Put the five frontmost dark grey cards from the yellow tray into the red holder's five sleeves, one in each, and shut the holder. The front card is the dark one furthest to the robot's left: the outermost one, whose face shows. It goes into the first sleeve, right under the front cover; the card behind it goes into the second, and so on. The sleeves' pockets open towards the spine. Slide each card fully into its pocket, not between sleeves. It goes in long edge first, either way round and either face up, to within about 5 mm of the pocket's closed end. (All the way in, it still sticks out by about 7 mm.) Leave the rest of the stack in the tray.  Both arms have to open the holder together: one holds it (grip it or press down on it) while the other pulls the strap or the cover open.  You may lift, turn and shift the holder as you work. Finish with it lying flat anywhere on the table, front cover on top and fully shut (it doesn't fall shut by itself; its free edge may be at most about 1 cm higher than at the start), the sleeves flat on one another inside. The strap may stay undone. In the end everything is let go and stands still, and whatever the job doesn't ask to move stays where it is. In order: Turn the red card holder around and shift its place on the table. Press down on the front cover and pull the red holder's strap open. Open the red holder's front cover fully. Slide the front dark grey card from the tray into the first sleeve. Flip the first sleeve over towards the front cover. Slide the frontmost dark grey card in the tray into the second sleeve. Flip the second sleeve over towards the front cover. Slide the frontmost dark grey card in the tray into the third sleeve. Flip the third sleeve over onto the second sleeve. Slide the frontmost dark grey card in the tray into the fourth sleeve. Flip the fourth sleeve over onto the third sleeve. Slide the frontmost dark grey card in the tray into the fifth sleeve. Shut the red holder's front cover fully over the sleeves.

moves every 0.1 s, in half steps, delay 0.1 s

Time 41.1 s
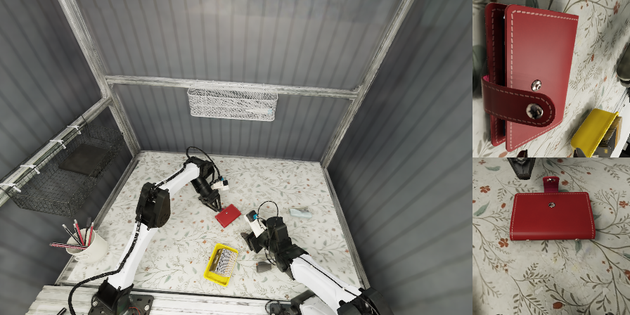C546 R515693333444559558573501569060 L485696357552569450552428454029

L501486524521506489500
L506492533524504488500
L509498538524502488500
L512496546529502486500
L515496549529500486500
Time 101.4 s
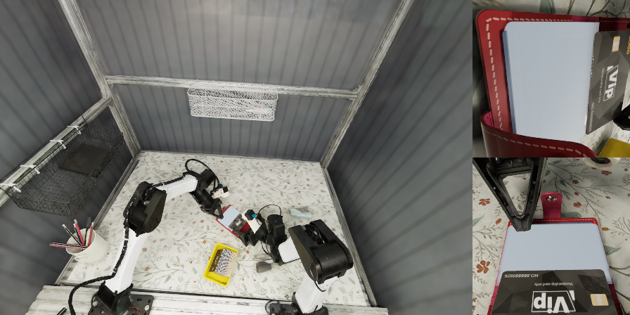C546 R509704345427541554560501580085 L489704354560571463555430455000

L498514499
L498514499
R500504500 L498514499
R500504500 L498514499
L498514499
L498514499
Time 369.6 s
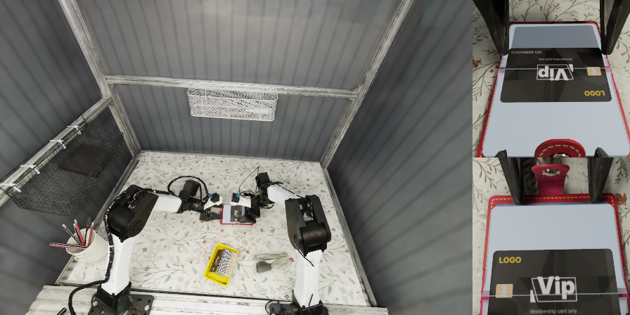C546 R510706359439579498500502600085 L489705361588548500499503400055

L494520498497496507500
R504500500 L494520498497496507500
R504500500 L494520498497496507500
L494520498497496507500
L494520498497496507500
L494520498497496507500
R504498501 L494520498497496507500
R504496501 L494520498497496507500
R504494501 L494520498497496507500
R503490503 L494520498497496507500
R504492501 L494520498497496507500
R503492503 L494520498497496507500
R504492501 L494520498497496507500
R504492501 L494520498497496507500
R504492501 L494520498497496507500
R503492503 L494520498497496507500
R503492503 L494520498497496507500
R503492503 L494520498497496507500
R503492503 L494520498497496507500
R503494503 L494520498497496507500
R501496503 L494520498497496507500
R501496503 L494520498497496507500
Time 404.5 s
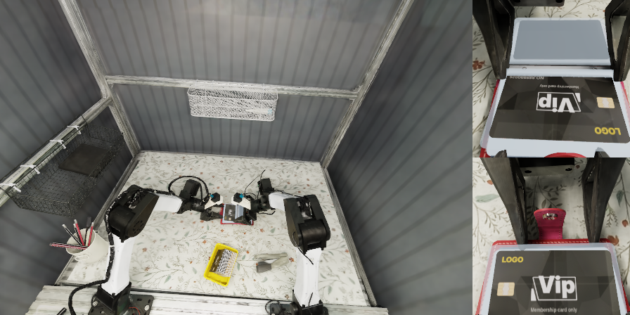C546 R503706359419559501502500600085 L490705362588548501500503400055

R489504496 L489530489494498510500
R489504496 L489530489494498510500
R489504496 L488530491494498510500
R489504496 L488530491494498510500
R489504496 L488530491494498510500
R489504496 L488530491494498510500
R489504496 L488530491494498510500
R489504496 L488530491494498510500
R491502496500496506500 L488530491494498510500
R495500496501498509500 L488530491494498510500
R499498497501498513500 L488530491494498510500
R501496498502500518500 L489530489494498510500
R501496498502500518500 L492518493495498507500
R501496498500500515500 L495510496499498504500
R501496498499498513500 L498504499499500502500
R501498498500498511500 L498500499
R501498498500498511500 L499496497499502504500
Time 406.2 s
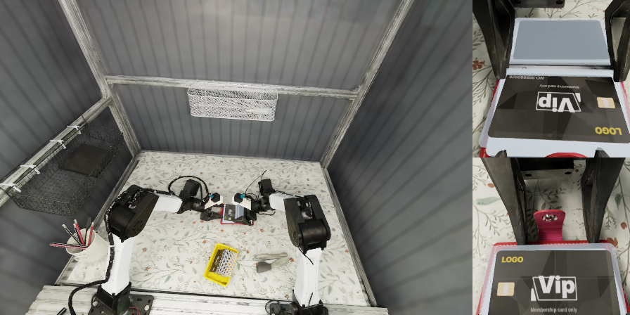C546 R503706359418557502502500600085 L490705362588548501500503400055

R501498498500498511500 L500490496496504505500
R501498498500498511500 L504492495496504505500
R501500498499498508500 L507492492496504505500
L512490492
R501504498 L515490489
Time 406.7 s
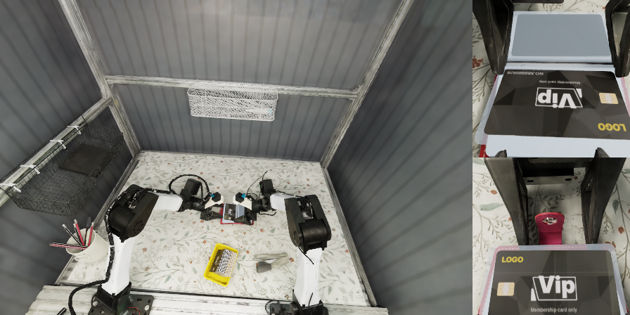C546 R503705359415553502502500600085 L490705362586551500499502400055

R501506498 L514490491
R501506498 L514490491
R501508498 L514490491
R501506498 L515490489
R501506498 L514490491
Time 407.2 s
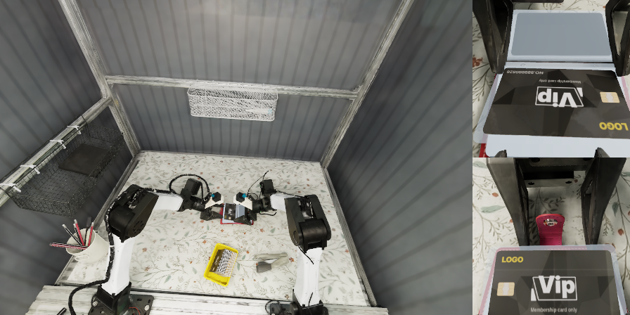C546 R503705359414552501501500600085 L490705362586551500499502400055

R501506498 L514490491
R501504498 L514490491
R501504498 L514490491
L514490491
L514490491
L514490491
L514490491
L514490491
L509490493
L502492494
L498492495
L493494497
L493490495
L497488492
L497484490
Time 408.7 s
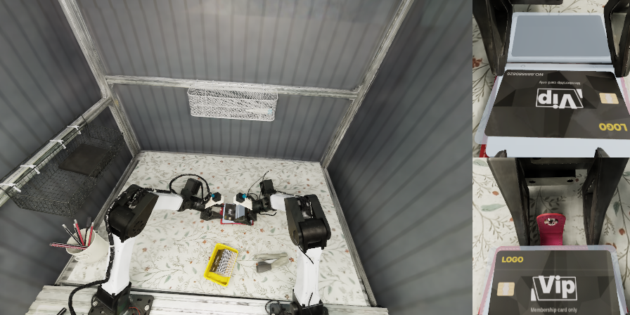C546 R503705359414552501501500600085 L490705362586551500498502400055

L498482488
L498482488
L498482488
L498482488
L498482488
L498482488
L497482490
L497482490
L497482490
L498482488
L498482488
L497482490
L497482490
L497482490
L498480488
L497478490
L497476490
L497474490
L497474490
L497474490
L499474491
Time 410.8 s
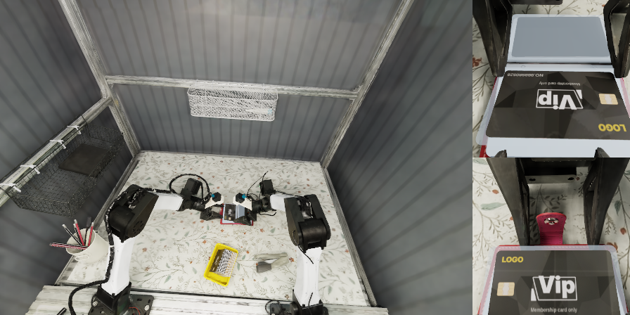C546 R502706359415552501501499600085 L489705362586552500498502400055

L500474489
L501476492
R503498503 L502476494500502494500
R505500504 L504476495501504492500
R504498506 L506478496503504493500
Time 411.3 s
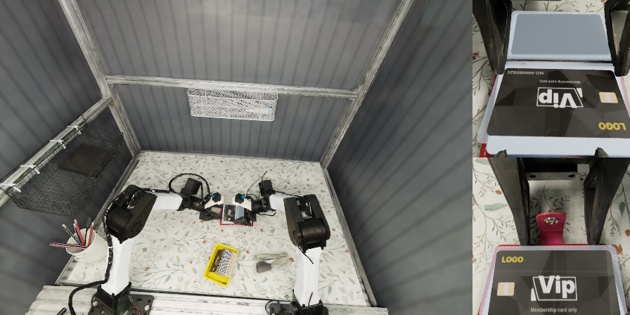C546 R502706358415553500500500600085 L488705361584554500499501400055

R504498506 L507478498503504493500
R504498506 L506478500504504491500
R504500506 L507478503506504491500
R505498504 L509478504506504491500
R505500504 L509480506507502492500
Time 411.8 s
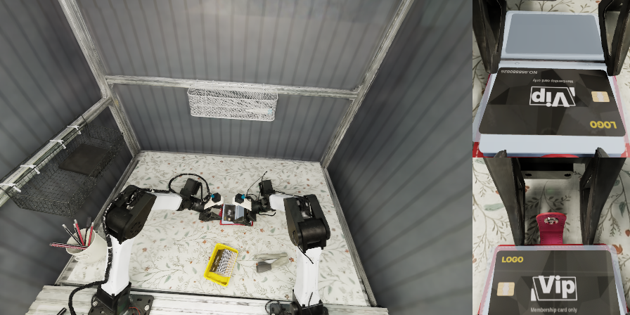C546 R502706358415553500500500600085 L488705360584554498498499400055

R505500504 L508482507507502494500
R503500503 L505486509507500494500
L503492508
L504496506
L502498505
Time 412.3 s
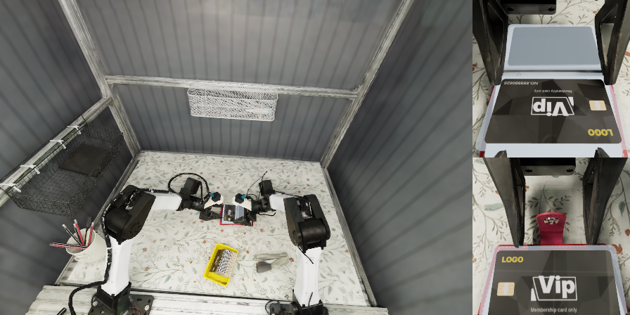C546 R502706358415553500500500600085 L489703360586551498497501400055

hold
hold
hold
hold
L498504499
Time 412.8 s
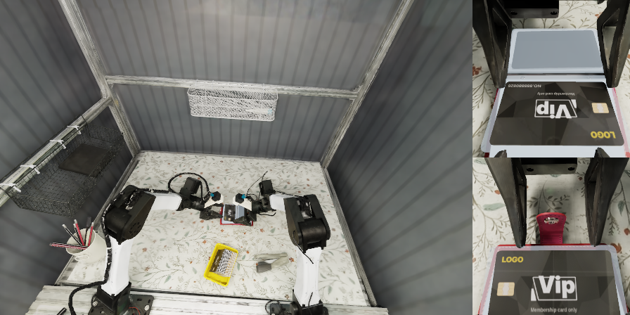C546 R502706359415553500500500600085 L489702361586551499498502400055

L498506499
R499500502500500504500 L496508499
R499500502501500509500 L496508499
R499500502502500512500 L503508499
R498498499501500513500 L508508497
R499498497502500512500 L510508497
R497498497501500509500 L512508498
R498498495502498507500 L516510498
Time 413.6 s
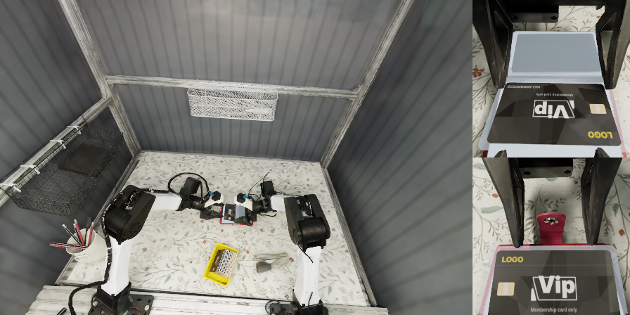C546 R502706359413549501501500600085 L490702361587550500498503400055

R496498494 L517510496
R498498495 L514510497
R495498496 L512512498
R495498496 L511512500
R495498496 L511512500
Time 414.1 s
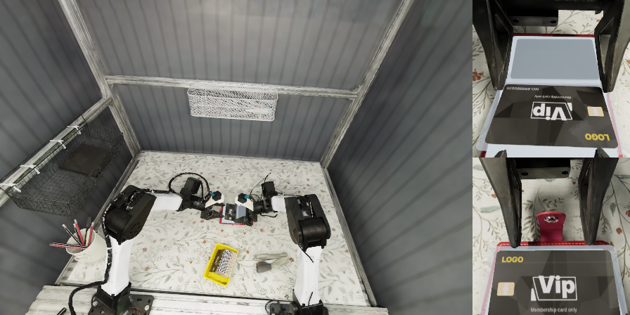C546 R503706360412547502502500600085 L490702361587550500498502400055

R495498496 L511512500
R495496496 L509512499
R495496496 L509510499
R495496496 L506508500
R494494498 L506508500
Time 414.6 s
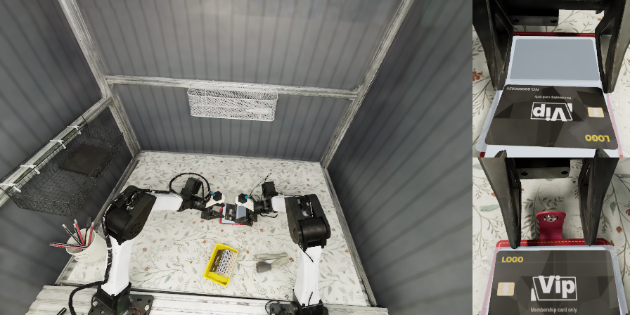C546 R503706360412547502502499600085 L491702361586550500499502400055

R493494497 L504508500
R493496495 L503508499
R493494497 L503508499
R493494497 L503508499
R493496497 L503508499
R493496497 L503508499
R493496497 L503508499
R493496497 L503506499
R494496498 L503508499
R494496498 L503506499
R494496498 L498508499
R494496498 L494508500
R494496498 L489508500
R494496498 L485508500
R494496498 L485514500
R496496499 L489520500
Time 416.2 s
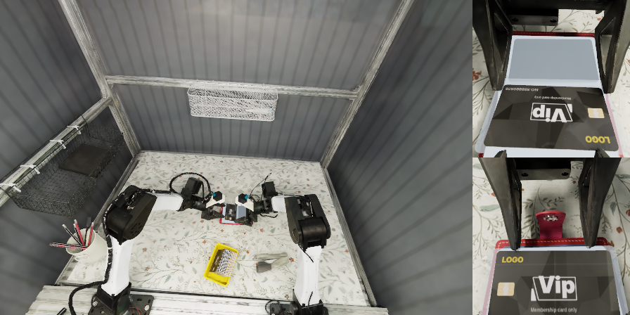C546 R503706359412547502502499600085 L491702361586551499498501400055

R498496499 L490518503
R498496499 L490518503
R498496499 L497518503
R498496499 L502516501
R498496499 L506516502
L510514502
L516514502
R500496500 L519512501
R500496500 L518510503
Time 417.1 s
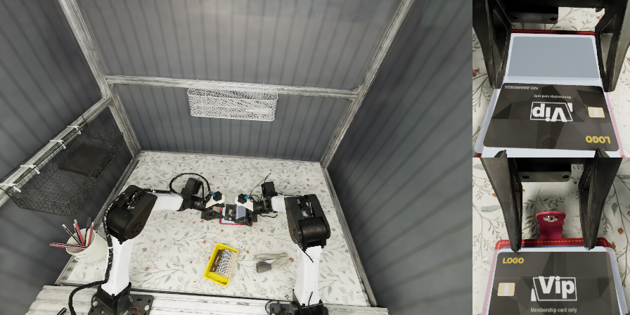C546 R503706359412547502502499600085 L491703361586551499498500400055

R498496499 L518508503
R498496499 L518506503
R498496499 L519504501
L519502501507502498500
L519502501507502498500
